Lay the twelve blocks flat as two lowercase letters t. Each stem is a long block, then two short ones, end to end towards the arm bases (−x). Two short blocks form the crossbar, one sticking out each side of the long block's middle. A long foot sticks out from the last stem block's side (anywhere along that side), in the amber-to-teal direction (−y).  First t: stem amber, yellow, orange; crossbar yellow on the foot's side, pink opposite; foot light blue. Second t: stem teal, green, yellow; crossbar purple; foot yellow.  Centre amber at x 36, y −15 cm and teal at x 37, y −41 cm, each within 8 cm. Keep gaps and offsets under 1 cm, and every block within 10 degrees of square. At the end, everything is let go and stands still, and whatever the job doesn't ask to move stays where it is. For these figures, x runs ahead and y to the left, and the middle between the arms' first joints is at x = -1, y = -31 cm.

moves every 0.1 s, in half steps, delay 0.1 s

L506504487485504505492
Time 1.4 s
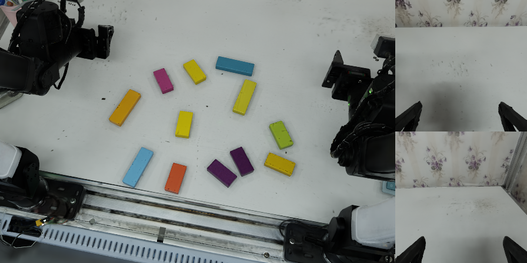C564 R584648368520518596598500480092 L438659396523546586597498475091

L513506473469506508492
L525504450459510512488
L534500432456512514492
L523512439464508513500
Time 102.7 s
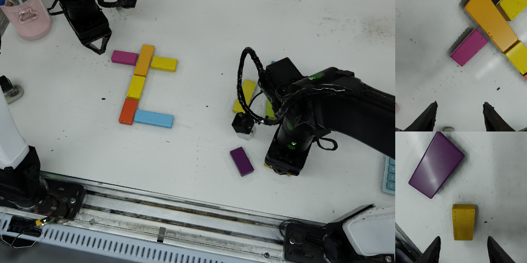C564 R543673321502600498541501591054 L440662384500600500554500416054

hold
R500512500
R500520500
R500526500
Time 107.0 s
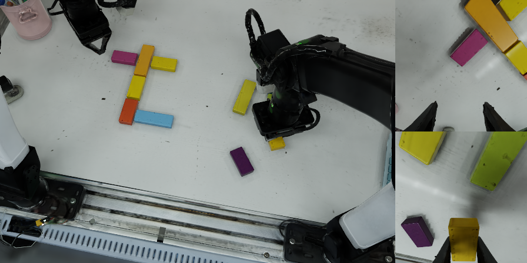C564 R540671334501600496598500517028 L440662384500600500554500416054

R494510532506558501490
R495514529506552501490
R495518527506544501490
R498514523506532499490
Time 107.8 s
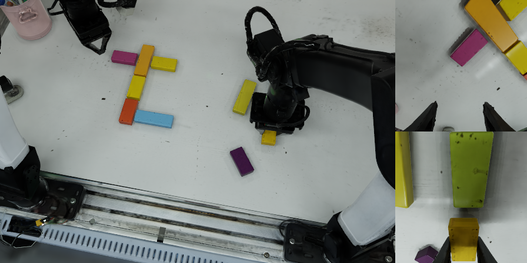C564 R539677337500600497599500484028 L440662384500600500554500416054

R509512513
R509510513
R508508511
R505504507
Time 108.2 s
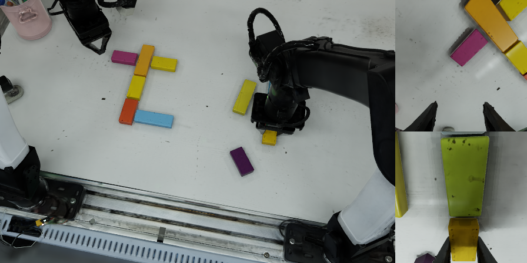C564 R540678338500600497598500482028 L440662384500600500554500416054

R505502505
R505500505
R505500505
R505500505
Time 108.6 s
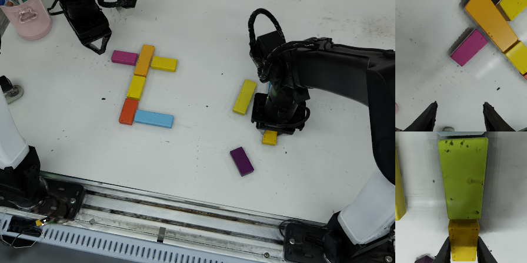C564 R540679339499600498598500482028 L440662384500600500554500416054

R503500506
R503500504
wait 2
R502500502502498498527
R502500502502498498527
R502490502502498498518
R502482502
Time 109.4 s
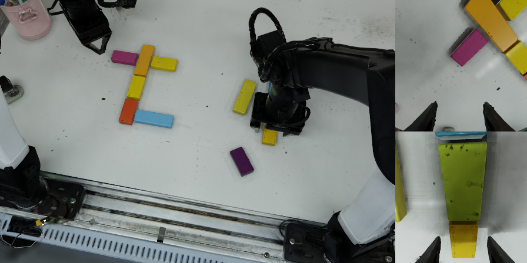C564 R540679339500600498598500482054 L440662384500600500554500416054

R500462500500502498500
R498442502502506500500
R487434519502510502500
R479436530504514501500
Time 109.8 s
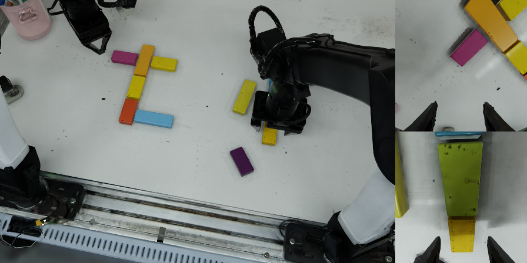C564 R541676339501600497598499482054 L440662384500600500554500416054

R464446548504516501500
R456460557500516500500
R461478542496512499500
R459486540496510499500
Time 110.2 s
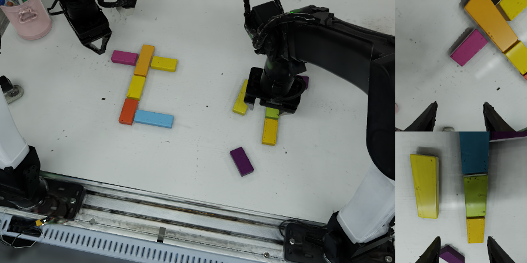C564 R536669348499600500597501476054 L440662384500600500554500416054

R460488538496512499500
R455488543498510498500
R458494538500510498500
R466500525498510498500
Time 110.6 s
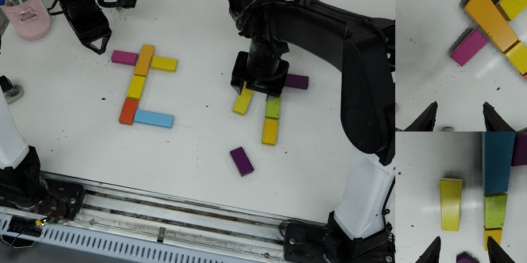C564 R530668357500600500596500472054 L440662384500600500554500416054

R475502517498510498500
R480502514498510498500
R488502510500508500500
R493502507500508500500
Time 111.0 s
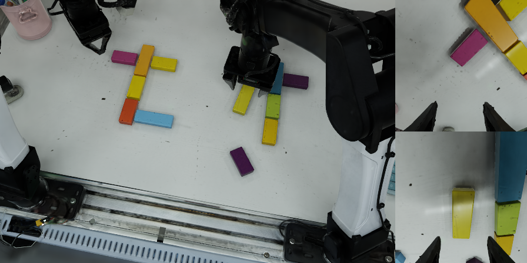C564 R527670360500600498595499468054 L440662384500600500554500416054

R497504507500506500500
R500508508500508500500
R502510510500508500500
R500508510502506500500
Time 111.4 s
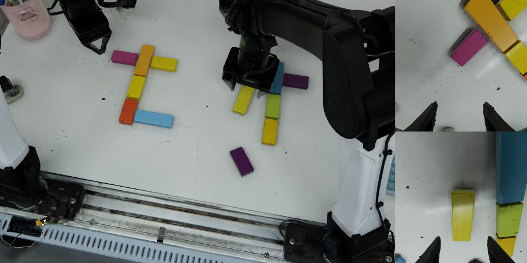C564 R527672360501600497594498467054 L440662384500600500554500416054

R500504508502506500500
R499502506
R501500504
R501500504
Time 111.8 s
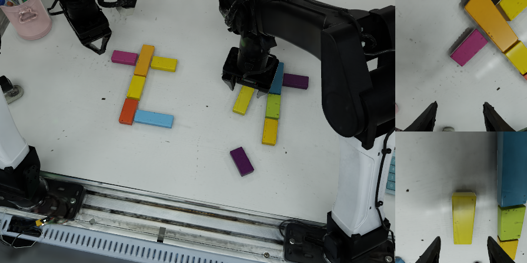C564 R527672361500600498594499466054 L440662384500600500554500416054

hold
hold
hold
hold
R499498504
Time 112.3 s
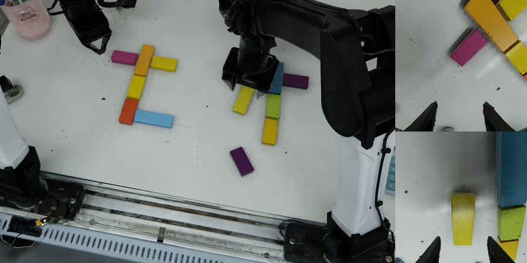C564 R527673361501600498593498465054 L440662384500600500554500416054

R499498504
R499496504
R498496502
R498496502
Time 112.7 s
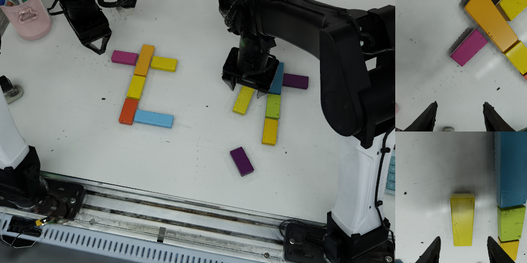C564 R527673361501600498593498464054 L440662384500600500554500416054

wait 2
R500510500
R500520500
R500526498
R501532496
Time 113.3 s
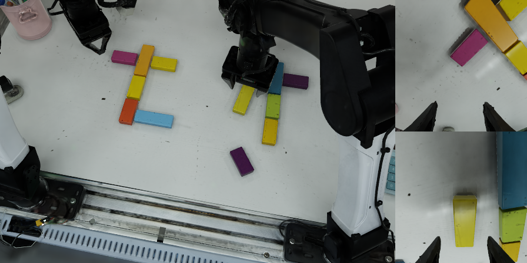C564 R527673362500600499593500464054 L440662384500600500554500416054

R502528491
R504528489
R504528489
R504532489
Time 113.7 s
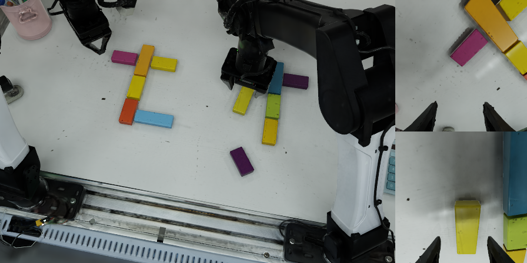C564 R527675362500600500593500464054 L440662384500600500554500416054

R504534489
R504528489
R504520489
R504514489
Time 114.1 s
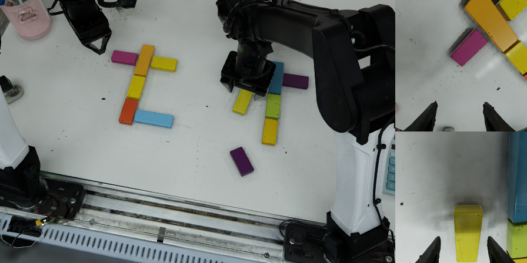C564 R527678362500600499593500464054 L440662384500600500554500416054

R504514487
R506514487
R506514487
R504510489
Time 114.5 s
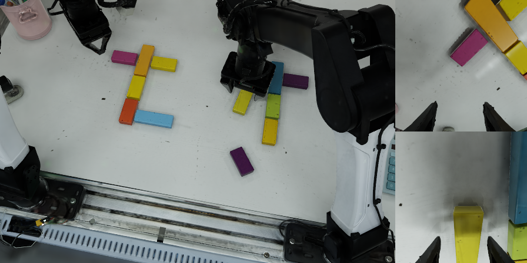C564 R527678362500600499593499464054 L440662384500600500554500416054

R501506496
R500504498
hold
hold
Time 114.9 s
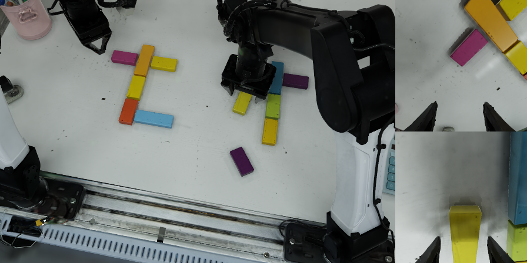C564 R527679361501600498593499464054 L440662384500600500554500416054

hold
hold
hold
R500500498500500502464
R500500498500500502464
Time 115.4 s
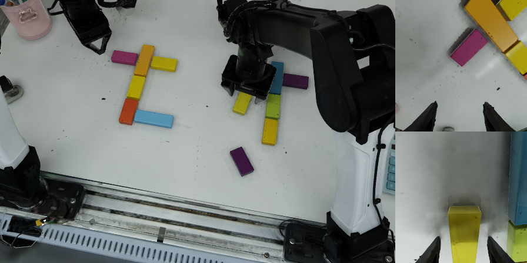C564 R527680361501600498593499464038 L440662384500600500554500416054

R500500500500500500480
R500498500500500500490
R500488500500500502490
R500480500500500500490
R500456500500516500490
R498432502502532502490
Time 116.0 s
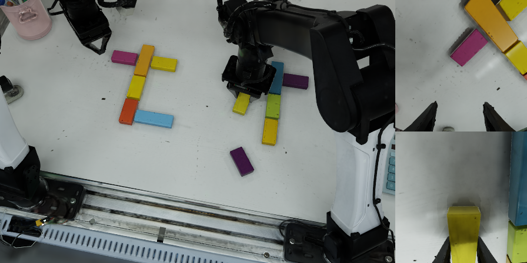C564 R527680361501600498593498464028 L440662384500600500554500416054

R506426497502544502490
R511428494505552503490
R528436478507556503490
R541446468507558503490
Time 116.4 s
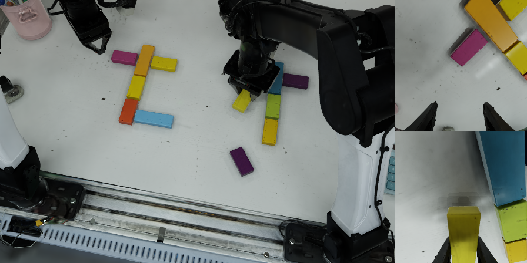C564 R529673359501600497583498444028 L440662384500600500554500416054

R552458453504558501490
R552466453504558501490
R551472458505556503490
R549474460507556503490
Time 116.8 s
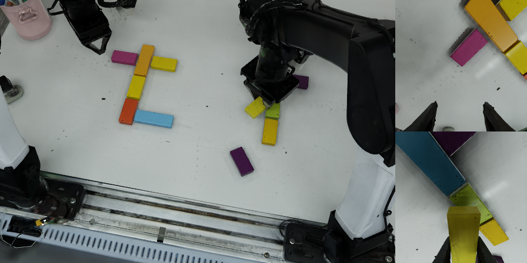C564 R538671350502600495564495423028 L440662384500600500554500416054

R550476462509556502490
R548478462509556502490
R548482462509556502490
R548486462509556502490
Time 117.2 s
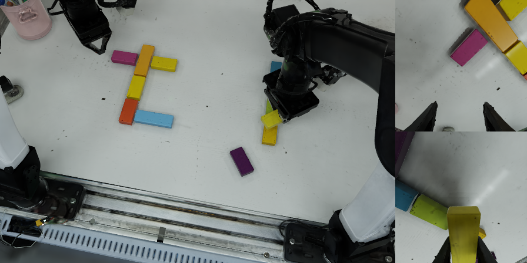C564 R546670343501600495544495410028 L440662384500600500554500416054

R550492462508556500490
R550494462508556500490
R541500470508556500490
R534504477508554500490
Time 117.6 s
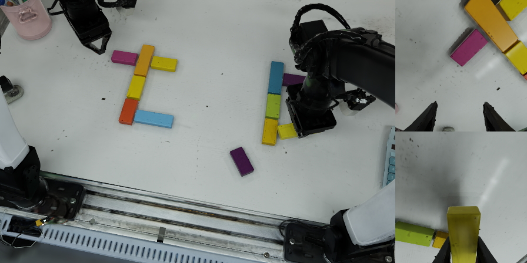C564 R554671334500600496517496402028 L440662384500600500554500416054

R517514495508550500490
R505518507508544500490
R499516516508538500490
R497512517506530501490
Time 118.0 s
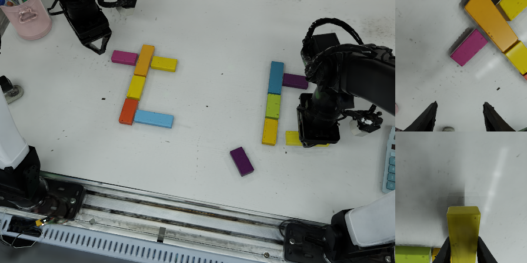C564 R557674332500600497494497400028 L440662384500600500554500416054

R494512511504520499490
R493512507502512500490
R491512504502506500490
R491510504
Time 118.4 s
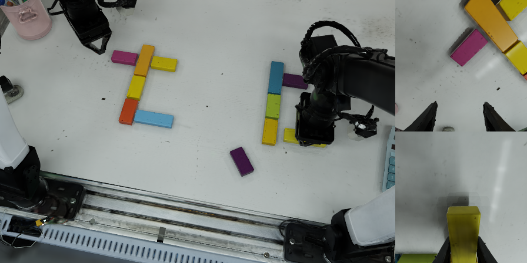C564 R557677333500600499483499401028 L440662384500600500554500416054

R488508502
R486508503
R490504500
R492502500
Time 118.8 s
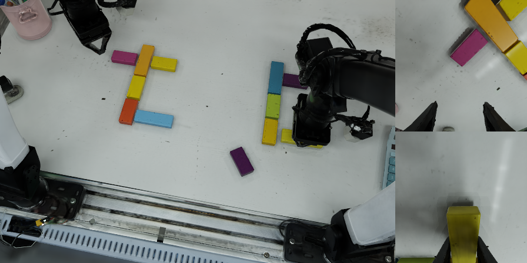C564 R556679333500600499483499402028 L440662384500600500554500416054

R494498499
R496498499
R496498499
R496498499
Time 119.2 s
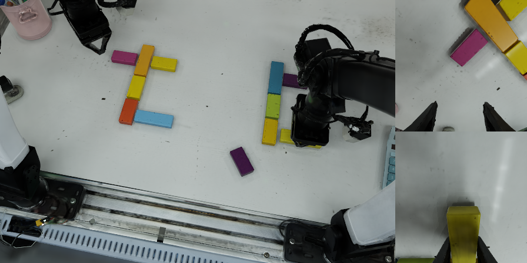C564 R555679334500600500482500402028 L440662384500600500554500416054

R496498499
hold
hold
hold
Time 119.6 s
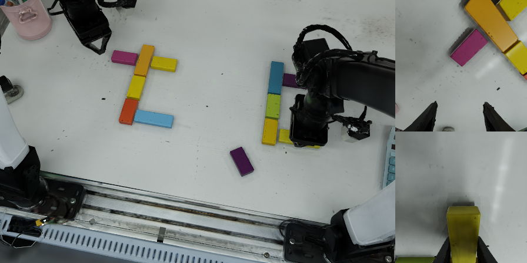C564 R555679334500600500483500402028 L440662384500600500554500416054

hold
R502498500498500500527
R502498500498500500527
R500490500500500500518
R500480502
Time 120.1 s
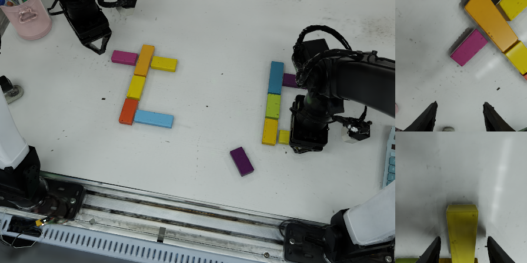C564 R555679333500600498483498402054 L440662384500600500554500416054

R499460506502484500500
R500440508504466501500
R495442507504452501500
R490452500504444501500
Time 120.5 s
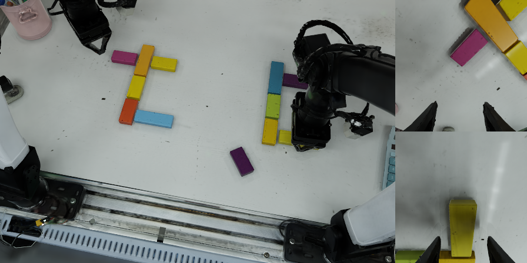C564 R555674334500600498492498400054 L440662384500600500554500416054

R482470489502440500500
R475476486502438500500
R472474491504438501500
R470474493504438501500
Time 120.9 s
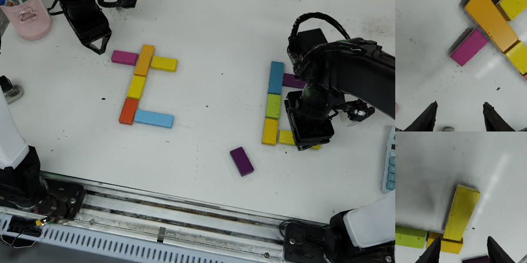C564 R551671331501600496520496402054 L440662384500600500554500416054

R469476496507438503500
R467476496507438503500
R467478496507440503500
R467478496507440503500
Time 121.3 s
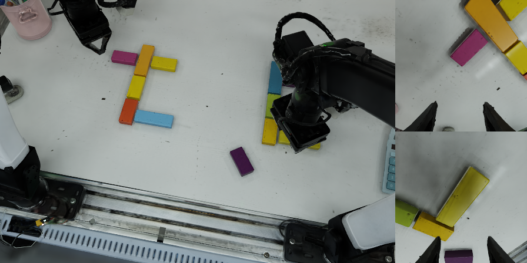C564 R547670329501600496545496411054 L440662384500600500554500416054

R465480498507440505500
R465480498507440505500
R465480498507440505500
R463480499507440505500
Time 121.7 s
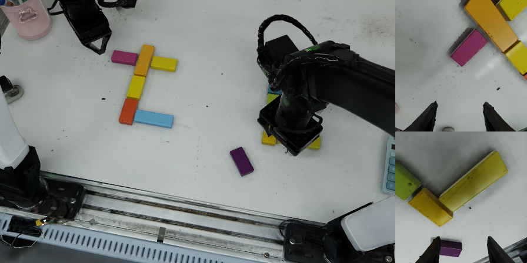C564 R543669327502600495568495427054 L440662384500600500554500416054

R463480499507440507500
R463480499507440507500
R463482497507440507500
R461482497507440507500
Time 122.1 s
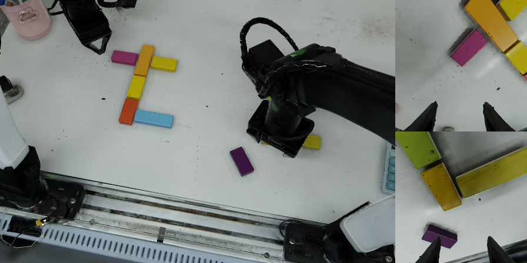C564 R538669325503600496586495449054 L440662384500600500554500416054

R459484500507440507500
R459484500505440507500
R459488500505440507500
R459490498503438507500
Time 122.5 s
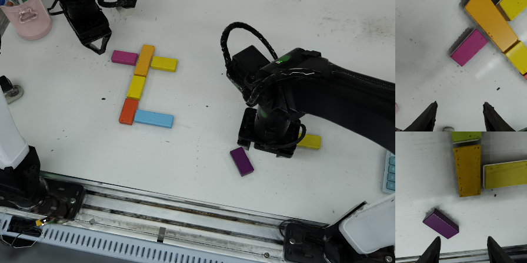C564 R533668323503600497597497476054 L440662384500600500554500416054

R458496496503438506500
R459498498503440506500
R468498502503456506500
R471502506503456507500
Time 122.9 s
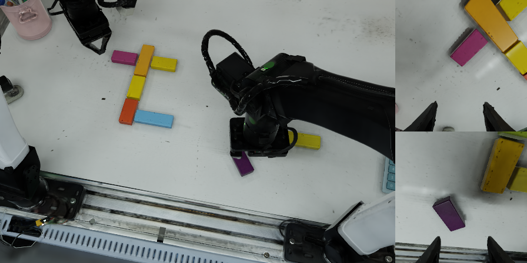C564 R528668321504600497600497504054 L440662384500600500554500416054

R471504508503454507500
R473502509503462507500
R478506510503466507500
R480508514504470509500
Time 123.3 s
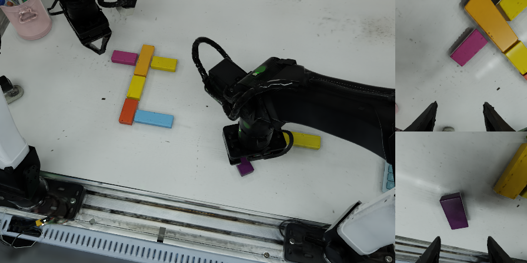C564 R527669320505600496597496522054 L440662384500600500554500416054

R480512514504470509500
R482516514503468507500
R485516509503472507500
R487512507503480506500
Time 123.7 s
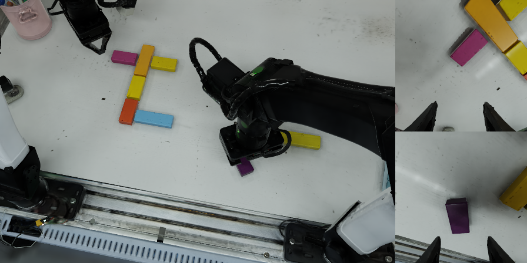C564 R525671321503600498593498536054 L440662384500600500554500416054

R491510504501488506500
R491506504501492506500
R493506503501494506500
R492506501501494506500
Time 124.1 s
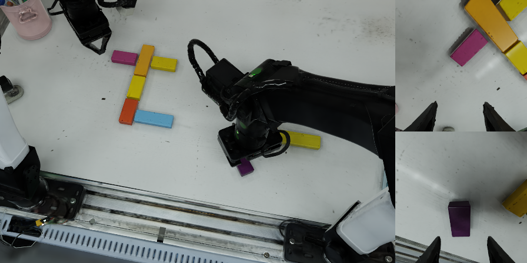C564 R525671322503600498592498539054 L440662384500600500554500416054

R492506501501496504500
R494504501
R494502501
hold
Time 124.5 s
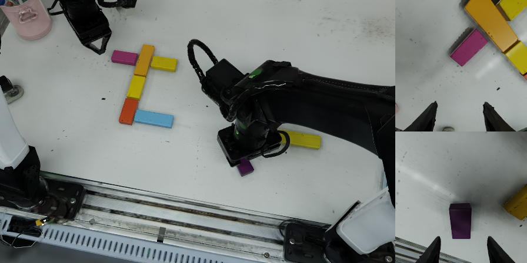C564 R524672322502600499591499541054 L440662384500600500554500416054

hold
hold
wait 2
R502512498
R502520498
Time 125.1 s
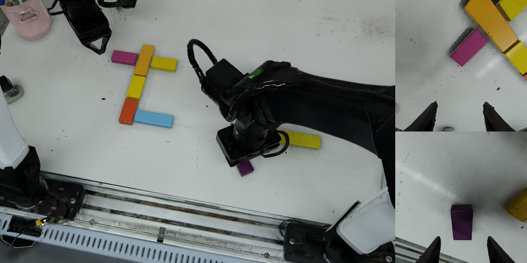C564 R524672322501600499591499541054 L440662384500600500554500416054

R500526500
R496522503
R495512505
R495512505
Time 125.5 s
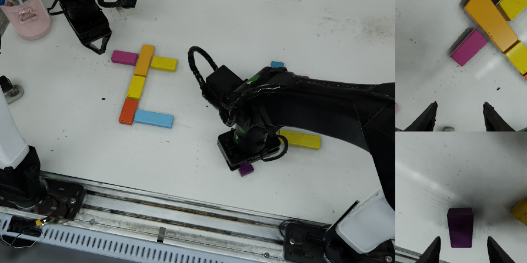C564 R525676321502600498591499541054 L440662384500600500554500416054

R495512505
R496516503
R496516503
R496510503
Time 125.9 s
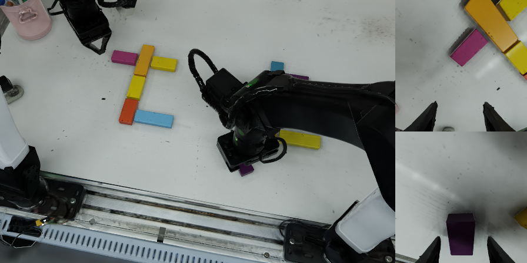C564 R524678321502600498591499541054 L440662384500600500554500416054

R497504505
R496500503
hold
hold
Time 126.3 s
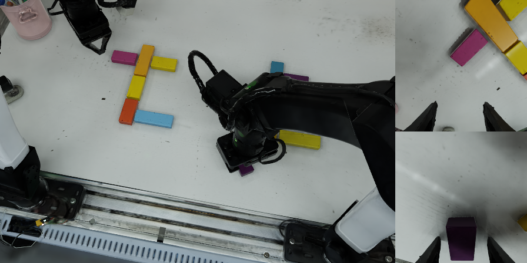C564 R524679322502600498591499541054 L440662384500600500554500416054

hold
R498500502500500502463
R500502502500500502463
R500500500500500500480
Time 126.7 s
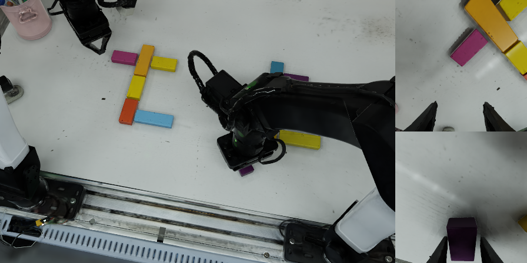C564 R524679322501600499591499541032 L440662384500600500554500416054

R500500500500500500490
R500492500500500500490
R502482500500500500490
R500458500500486500490
R498434502500472502490
R499428525503462504490
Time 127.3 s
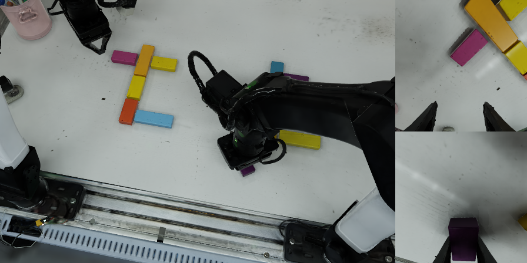C564 R524678321502600497590499544028 L440662384500600500554500416054

R501434547505456503490
R511452567502456502490
R519466580500458498490
R522478581499460496490
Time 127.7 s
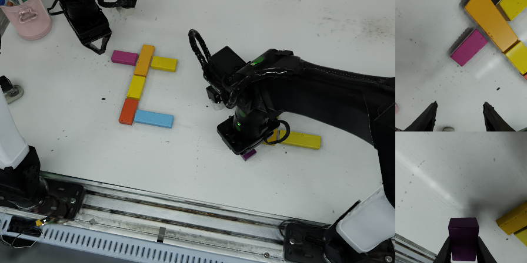C564 R524670330500600499579501561028 L440662384500600500554500416054

R520484582500460498490
R520484584500460498490
R519484588500462498490
R520486592502462498490
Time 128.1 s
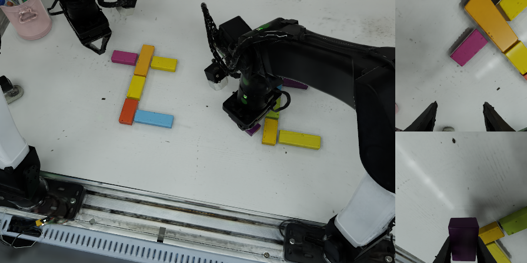C564 R526669342500600499569501572028 L440662384500600500554500416054

R521488590502462498490
R523490587500462498490
R523494587500462498490
R525496587499462496490
